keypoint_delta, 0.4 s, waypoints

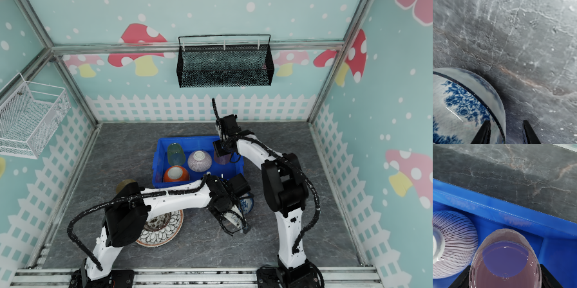R 31 787 626, -21 83 52, 92 0 38, 63. L 45 830 354, 20 96 17, -73 27 -63, 28. Camera 884, 0 77 64, 100 0 0

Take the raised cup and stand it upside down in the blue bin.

R500500500532499514466500486 L500499501504499503497501498
